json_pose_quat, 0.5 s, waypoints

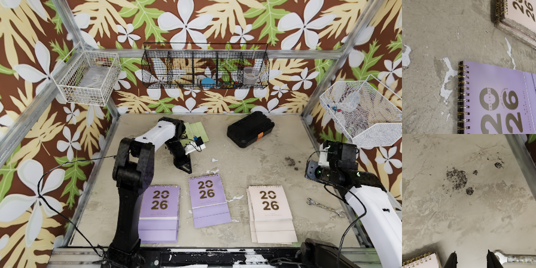R 276 -371 166, 53 -20 -82, -35 -94 0, 29. L 342 113 59, -35 -42 -84, -89 -11 43, 29. Camera -45 62 795, 63 0 -78, 0 -100 0
{"right": {"position": [0.276, -0.371, 0.166], "rotation": [0.054, 0.940, -0.169, 0.291], "gripper": 0.029}, "left": {"position": [0.342, 0.113, 0.059], "rotation": [0.284, 0.747, -0.601, -0.007], "gripper": 0.029}}

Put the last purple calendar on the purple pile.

{"right": {"position": [0.276, -0.372, 0.166], "rotation": [0.050, 0.941, -0.167, 0.289]}, "left": {"position": [0.342, 0.105, 0.067], "rotation": [0.305, 0.754, -0.582, 0.001], "gripper": 0.030}}
